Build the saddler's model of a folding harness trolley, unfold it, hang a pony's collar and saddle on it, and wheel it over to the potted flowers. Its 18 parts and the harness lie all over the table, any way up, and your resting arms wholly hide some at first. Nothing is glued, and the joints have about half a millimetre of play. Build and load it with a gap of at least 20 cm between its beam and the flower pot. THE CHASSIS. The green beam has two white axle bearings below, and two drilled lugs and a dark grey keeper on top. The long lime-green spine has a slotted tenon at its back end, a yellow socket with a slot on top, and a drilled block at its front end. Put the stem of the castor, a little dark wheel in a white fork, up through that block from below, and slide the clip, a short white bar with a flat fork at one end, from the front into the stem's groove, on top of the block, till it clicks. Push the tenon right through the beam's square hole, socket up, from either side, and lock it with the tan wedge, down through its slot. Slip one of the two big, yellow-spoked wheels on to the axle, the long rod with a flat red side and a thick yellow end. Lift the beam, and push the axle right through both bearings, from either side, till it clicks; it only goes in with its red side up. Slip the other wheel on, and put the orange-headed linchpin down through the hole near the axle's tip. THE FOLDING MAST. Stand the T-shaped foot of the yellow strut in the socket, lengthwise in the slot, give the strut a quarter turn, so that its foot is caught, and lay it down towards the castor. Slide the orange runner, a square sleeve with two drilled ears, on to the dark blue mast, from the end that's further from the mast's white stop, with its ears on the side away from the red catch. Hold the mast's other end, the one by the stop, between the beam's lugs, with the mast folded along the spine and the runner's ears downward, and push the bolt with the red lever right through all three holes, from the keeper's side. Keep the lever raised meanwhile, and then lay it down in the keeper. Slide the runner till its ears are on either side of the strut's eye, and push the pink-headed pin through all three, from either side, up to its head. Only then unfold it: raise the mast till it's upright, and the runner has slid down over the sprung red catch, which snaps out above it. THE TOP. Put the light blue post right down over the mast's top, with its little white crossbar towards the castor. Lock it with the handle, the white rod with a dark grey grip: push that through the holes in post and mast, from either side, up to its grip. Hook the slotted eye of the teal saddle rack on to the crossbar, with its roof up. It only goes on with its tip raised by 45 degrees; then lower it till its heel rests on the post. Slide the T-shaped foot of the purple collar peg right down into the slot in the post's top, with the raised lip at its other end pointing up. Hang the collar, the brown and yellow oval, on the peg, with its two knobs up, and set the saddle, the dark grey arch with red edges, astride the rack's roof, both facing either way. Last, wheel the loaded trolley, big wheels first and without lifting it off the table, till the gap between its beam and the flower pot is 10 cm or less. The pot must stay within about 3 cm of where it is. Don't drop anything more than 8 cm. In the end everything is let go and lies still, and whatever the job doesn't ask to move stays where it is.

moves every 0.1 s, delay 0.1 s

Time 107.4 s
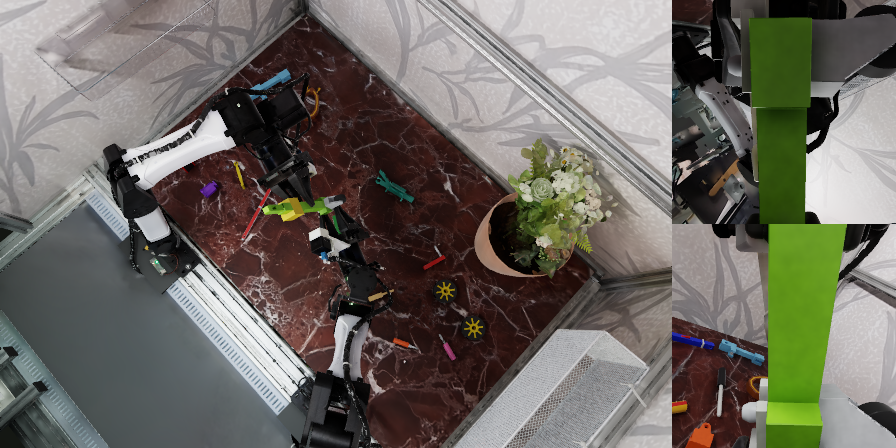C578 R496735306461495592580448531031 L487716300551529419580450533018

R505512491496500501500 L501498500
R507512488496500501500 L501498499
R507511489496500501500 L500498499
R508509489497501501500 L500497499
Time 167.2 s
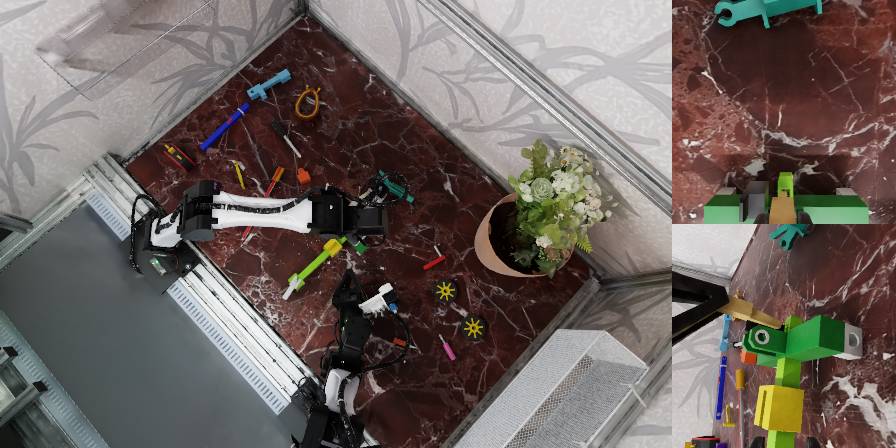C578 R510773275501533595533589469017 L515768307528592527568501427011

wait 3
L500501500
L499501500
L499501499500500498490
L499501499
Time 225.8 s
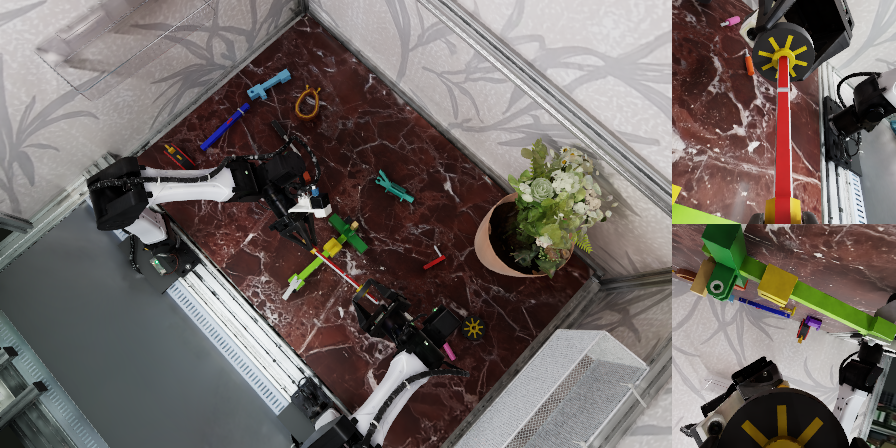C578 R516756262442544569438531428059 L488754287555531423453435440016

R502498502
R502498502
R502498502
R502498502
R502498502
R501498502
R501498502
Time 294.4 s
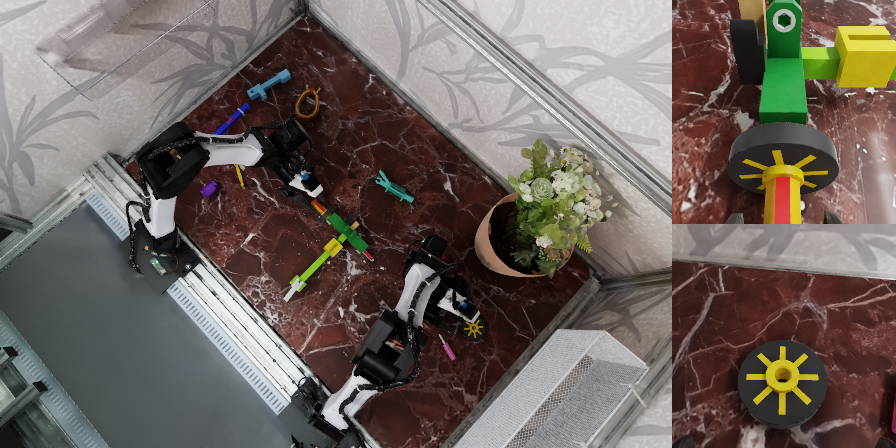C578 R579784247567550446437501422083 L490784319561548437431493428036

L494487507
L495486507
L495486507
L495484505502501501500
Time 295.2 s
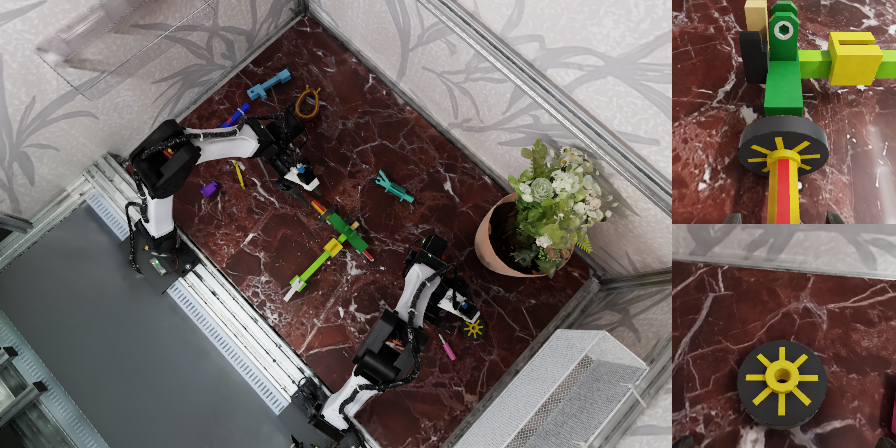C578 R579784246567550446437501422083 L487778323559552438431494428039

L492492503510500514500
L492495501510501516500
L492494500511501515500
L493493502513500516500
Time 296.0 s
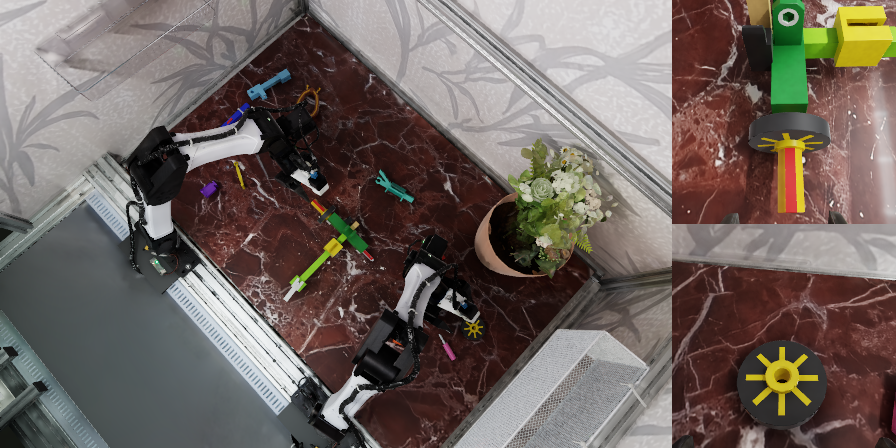C578 R579784246567550446437501422083 L488774324545574450430495429040

L492501502505498509500
L494499503503498506500
L495498503502498504500
L497497503502498503500
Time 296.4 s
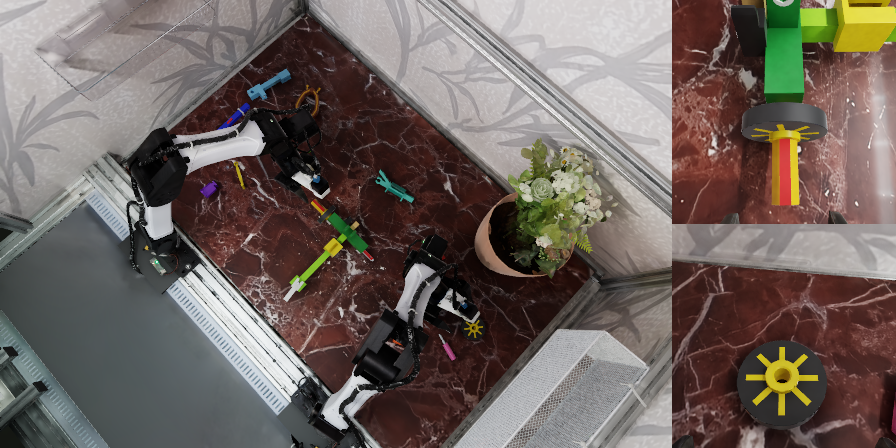C578 R579784246567550446437501422083 L487775324540579453430493429040

L497496503502498503500
L498496503502498502500
L499496502
L499497500
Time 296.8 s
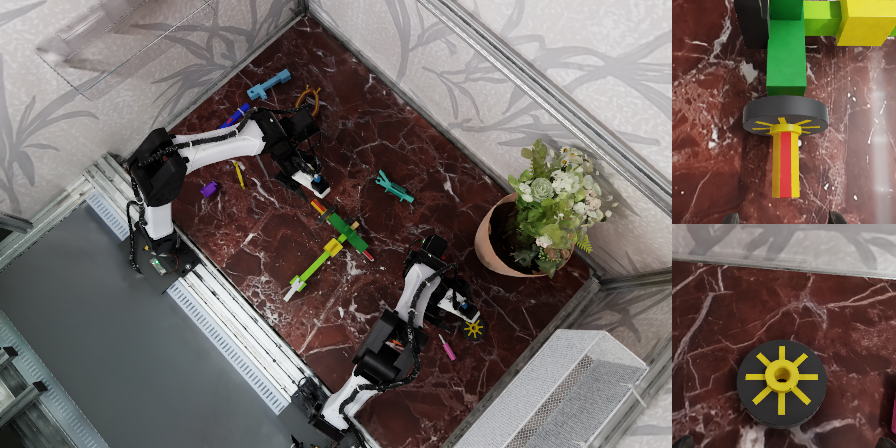C578 R579784246567550446437500422083 L486775324539580455431493428040

L499498500
hold
hold
hold
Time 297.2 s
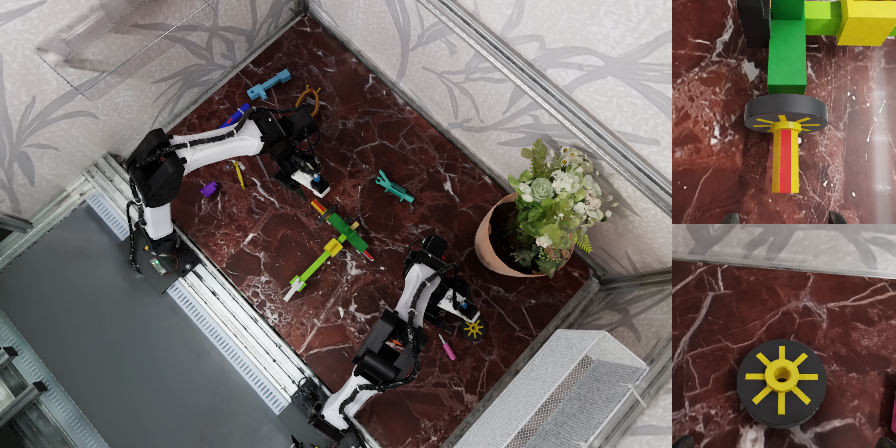C578 R579784246567551446437500422083 L486774325539581456432493427040

hold
R503502498 L503505497
R506504495 L505509494
R508505494 L506514491499501501500
R509505495 L507519491
R510504498 L506523491
R509504500 L506527492498500503500
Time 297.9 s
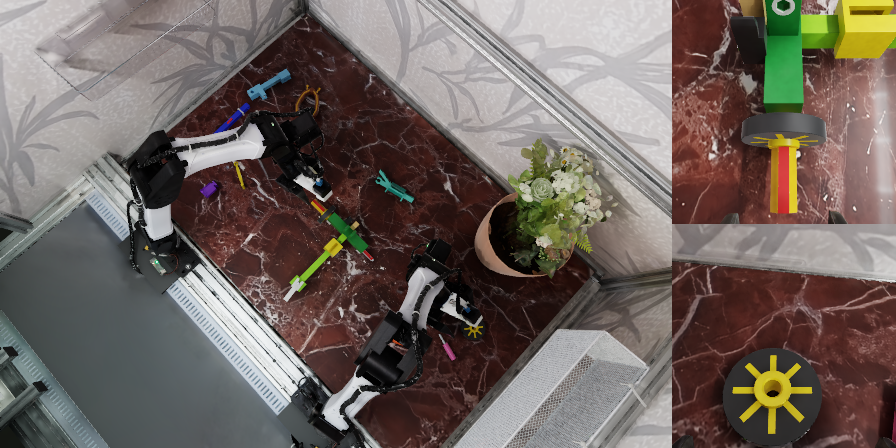C578 R581785244566551444436499423083 L488774322540580455431494428040

R509504499 L505529492498500503500
R510504499 L505530493498500503500
R510504499 L504529493498500503500
R511503499502500497500 L504527494498499503500
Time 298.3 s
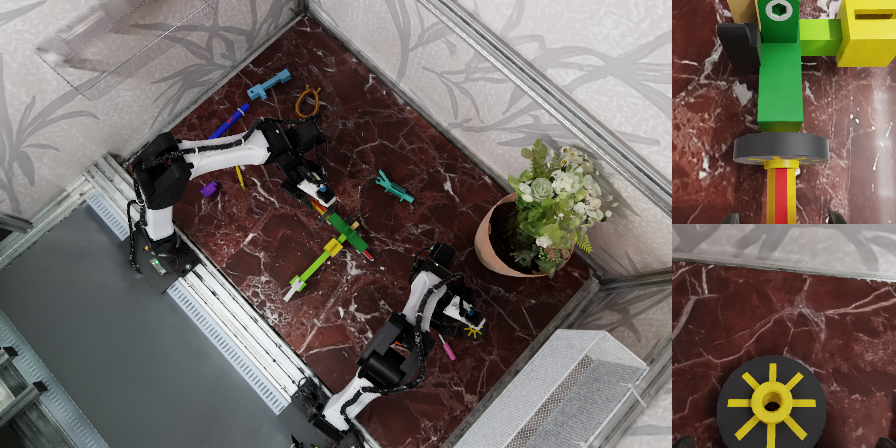C578 R583787242566551444436498423083 L490778320539580455430494429040

R510503499501500497500 L504526495498499503500
R510504499 L502525496498499503500
R509504498 L501522497499500503500
R509503498 L499520498499500503500
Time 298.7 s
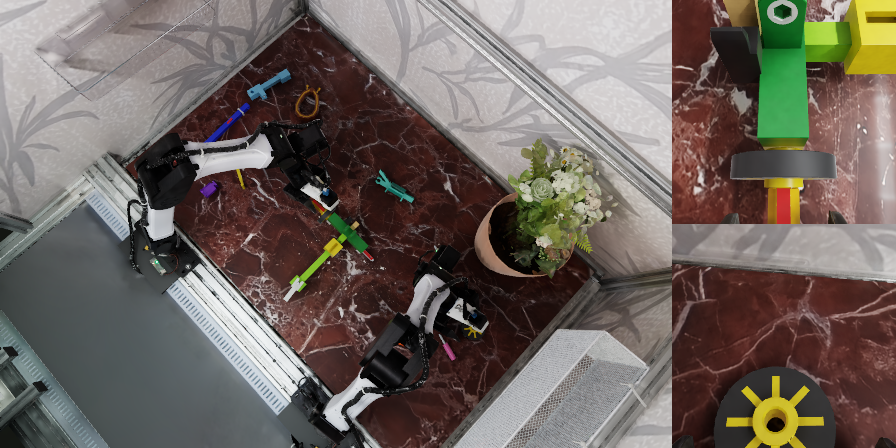C578 R585789241565551444436499423083 L491780318540580455431494428040

R508501499 L498519498499500503500
R508501500501499497500 L497518498498500503500
R509501499501499497500 L497519498498500504500
R509501499 L497516498498500503500
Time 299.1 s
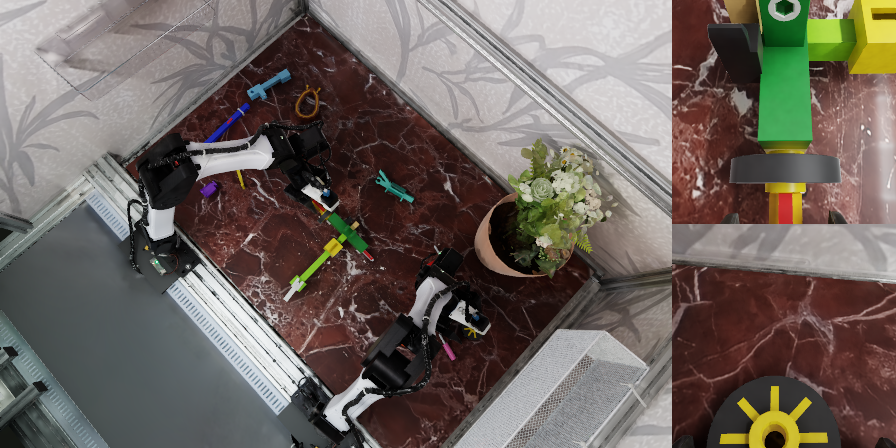C578 R587790239565551444436499423083 L492782318539580455431493428040

R509501499 L499509499
R507500501 L500502500
R505499502
R503499502
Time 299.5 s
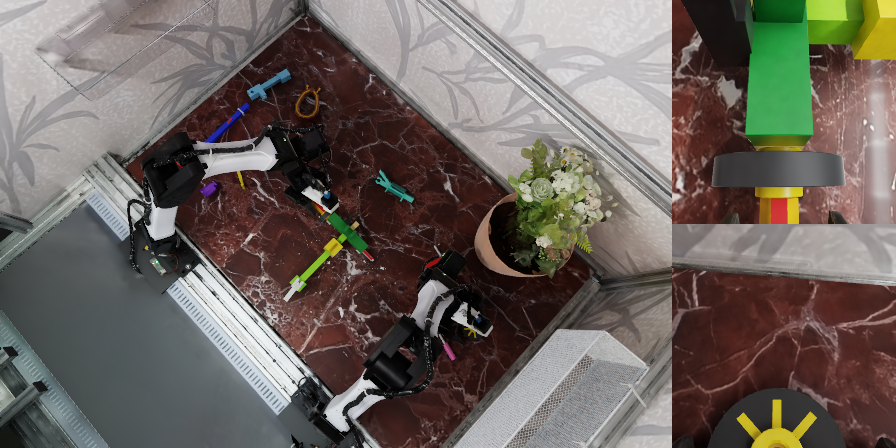C578 R588791239566551445436500423083 L491785318537580454431491428040

R503499501
R503499501
R502499501
R502499501
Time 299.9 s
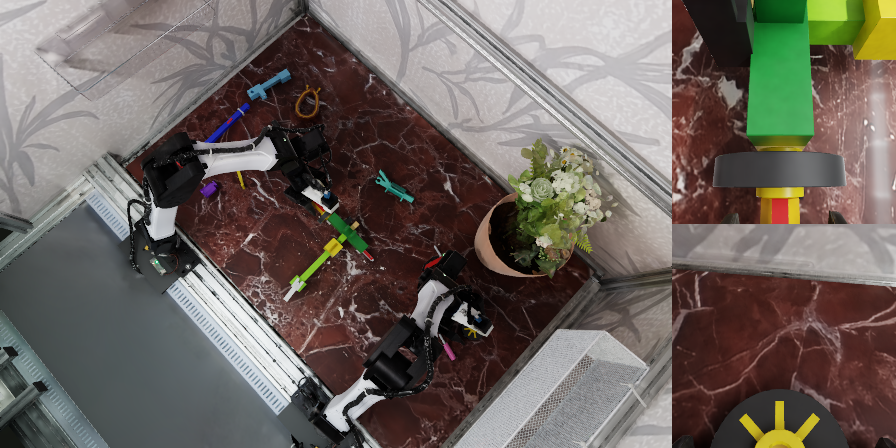C578 R589791239566551445436500423083 L491785318537580454431491428040

hold
R501499501500499500460 L500499500500500500460
R501499500500500500460 L500499500500500500460
R500499500500500500460 L500499500500500500482
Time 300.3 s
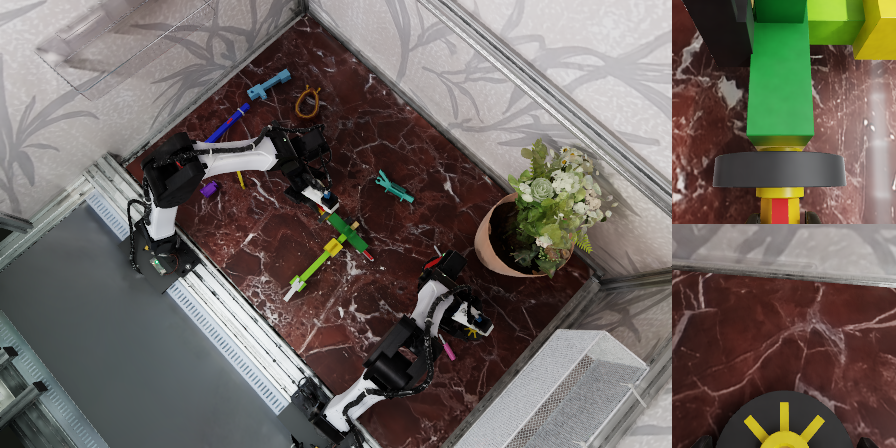C578 R589791239567550445436501423062 L491785318537580454431491428017

R500499500500500500460 L500499500500500500484
R500499500500500500460 L500499500500500500484
R500499500500500500460 L500499500500500500484
hold
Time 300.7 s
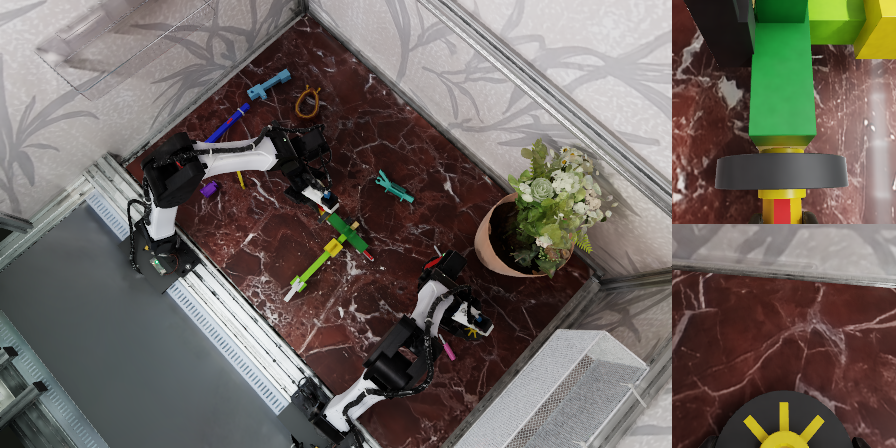C578 R589791239567550445437501423059 L491785318538580454431491428016

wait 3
R500494500 L500500501500500498490
R500489500 L499501503499499497490
R500483500 L499501503499499495490
R500478500 L499501501498500494490
R499476502505500502490 L499501500498500493490
R498474506511500503490 L499501500498500493490
R492471513517499505490 L499502500499500493490
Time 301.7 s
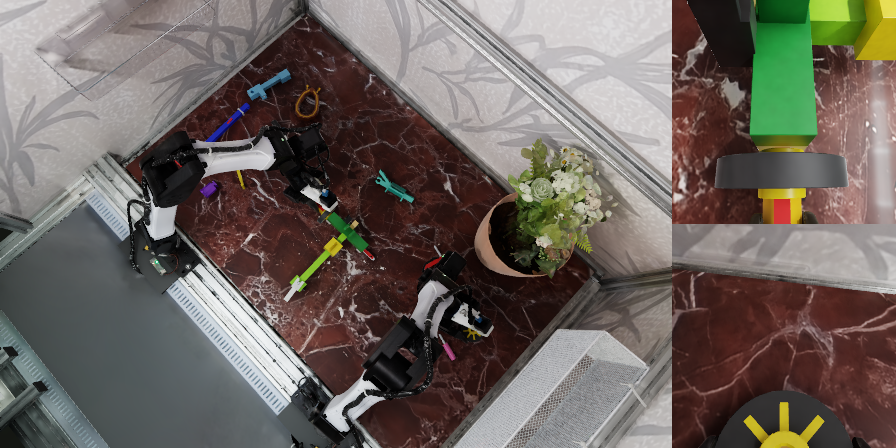C578 R588790238565551444437497423059 L491786318541578452431492428016

R485471518521498508490 L499502500499501492490
R475475521523498510490 L499502500499501492490
R468480522523498513490 L499502500500501492490
R461484526524497514490 L500501500500501492490
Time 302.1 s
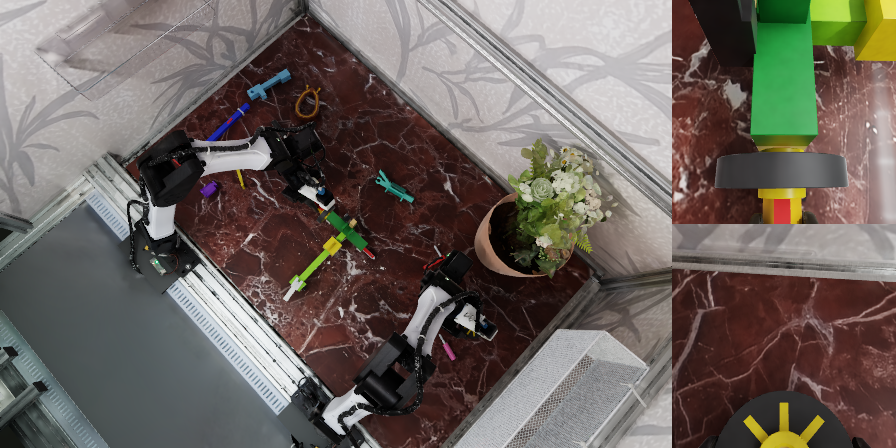C578 R585782241561565455437506423059 L491786318545574450431493428016

R457485529524497515490 L500501500500501492490
R455485530525497515490 L500502500500501492490
R454484531525498515490 L500501500500501492490
R453485531524498516490 L500501500501501493490
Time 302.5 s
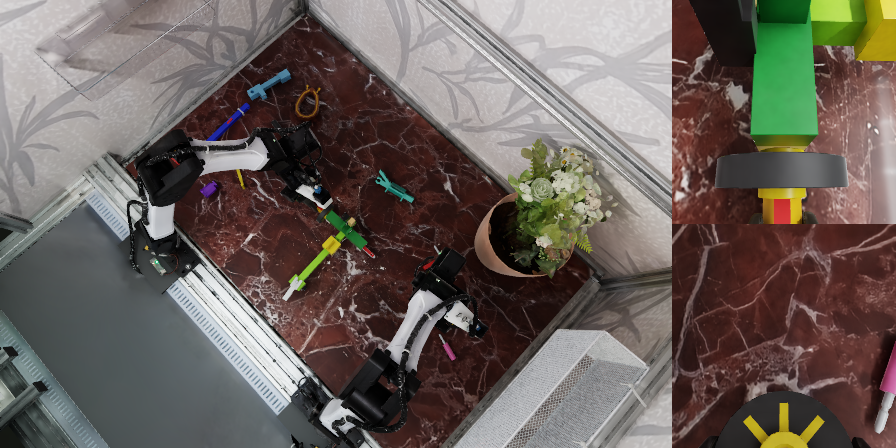C578 R574779248552580472438514423059 L490786318549571449432495427016

R452486532524498516490 L500501500501501495490
R464489525518499512490 L500501500502502496490
R463489524518499512490 L500501500502502496490
R461488527519498513490 L500501500502501496490
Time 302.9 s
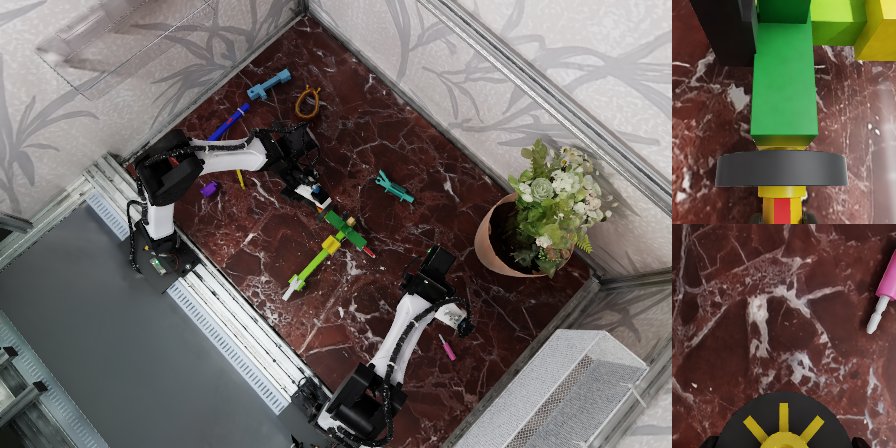C578 R563776255541590488437519425059 L490786319551569449431497427016

R467488523517498511490 L500501500501501497490
R464485526518498512490
R462485528520498513490
R455485531522496516490
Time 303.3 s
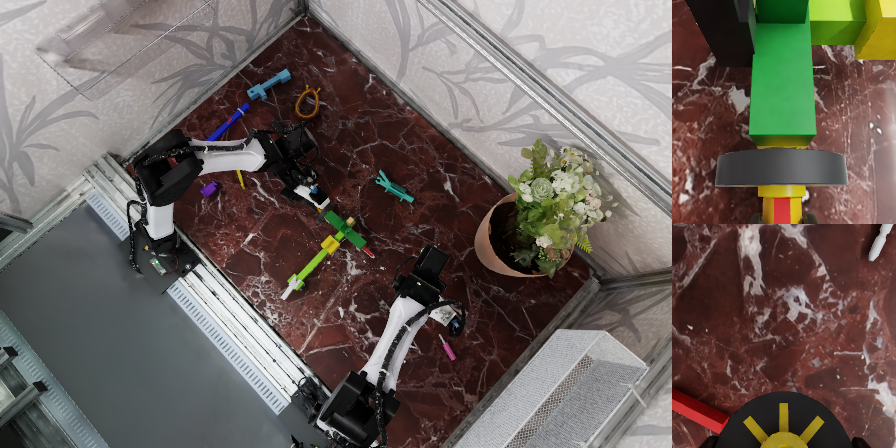C578 R555775260531595501436521426059 L490786319552568449431500428016

R452484534523496517490
R454483536524495518490
R457484536524495518490
R466486530520496514490
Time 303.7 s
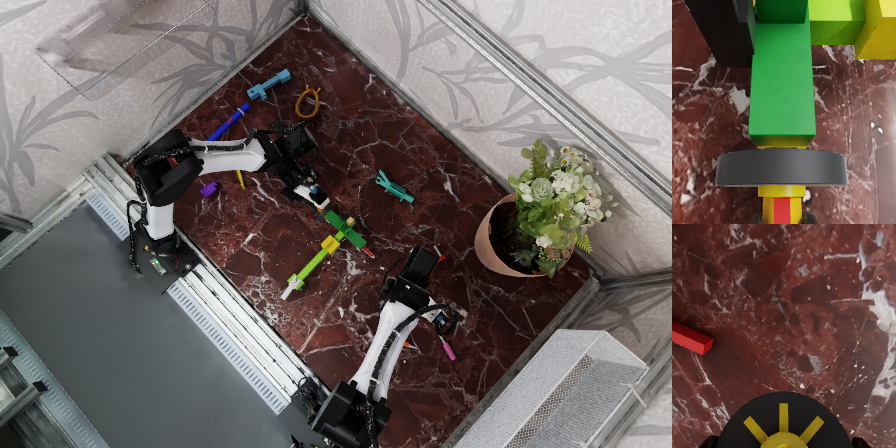C578 R542774266515598516435522427059 L490786319553568449430500428016

R470486528518496513490
R473485527518496511490
R474485526517496511490
R478485522516497509490
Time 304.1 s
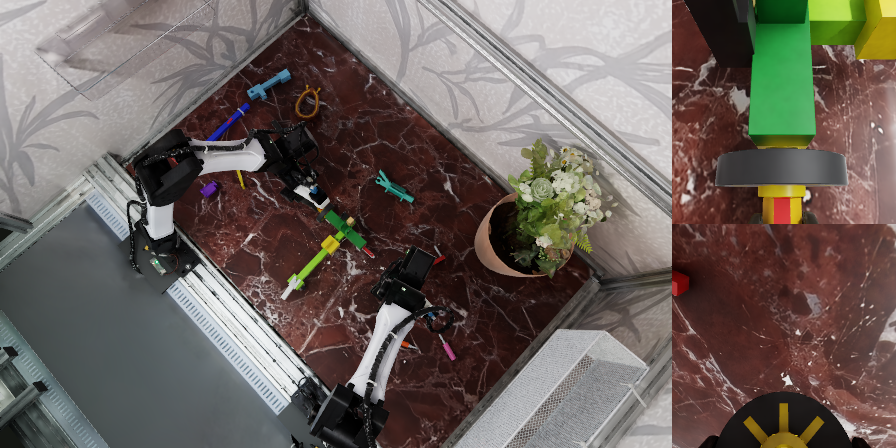C578 R535775271502596528434522428059 L490786319553568449430500428016

R481484522515497508490
R483485521515496508490
R484485520515496508490
R485486519515496508490
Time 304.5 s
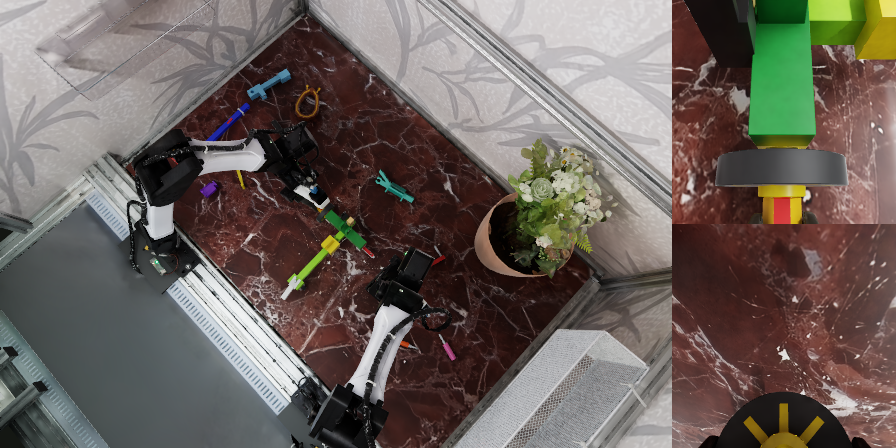C578 R531775274494594535433522429059 L490786319553568449430500428016

R488486517513497507490
R490486517514497507490
R491487517515496508490
R493488514513497507490
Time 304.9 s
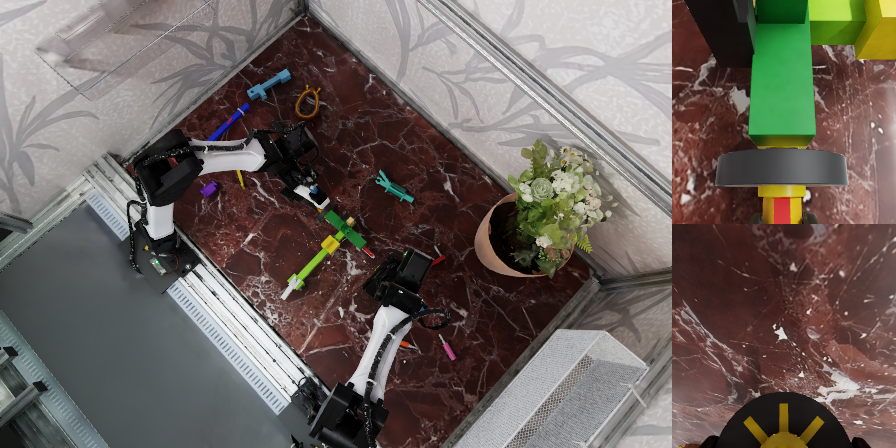C578 R528775276486591540433522429059 L490786319553568449430500428016

R495487513511497504490
R496486513509497502490
R496487511508497501490
R497488510508498501490
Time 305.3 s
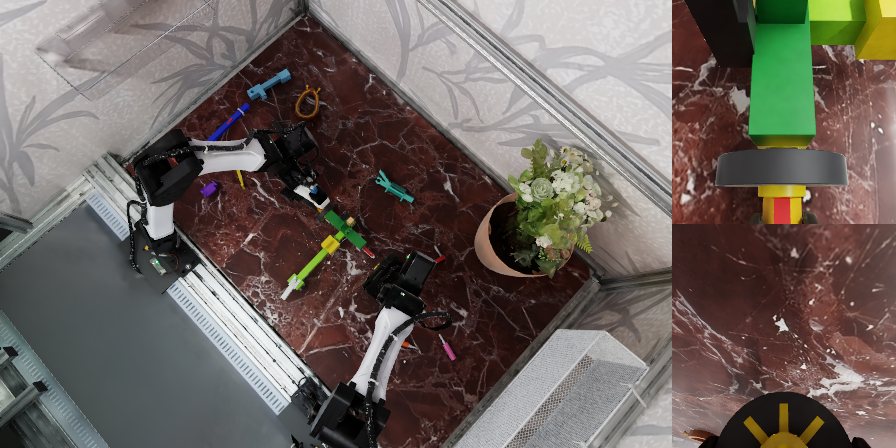C578 R528775277483588544433522429059 L490786319553568449430500428016

R497488510507498501490
R498489508506498501490
R498490506505499500490
R499492504504499499490
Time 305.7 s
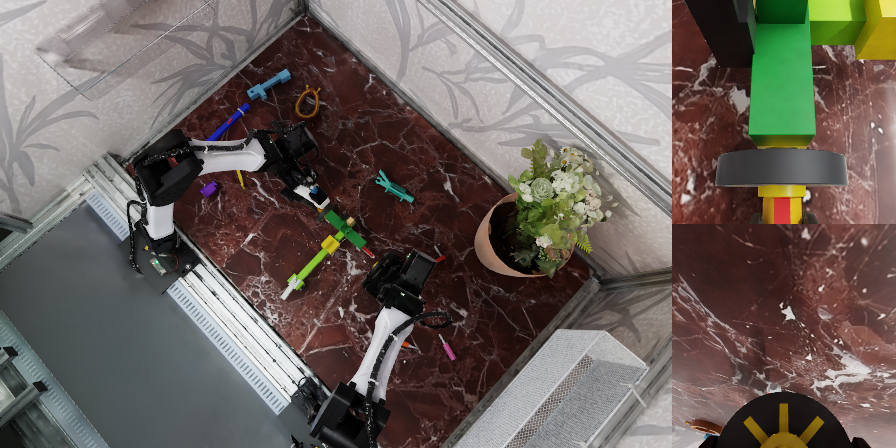C578 R527774278481586547433523429059 L490786319553568449430500428016

R500493503
R500498501
hold
R500502499
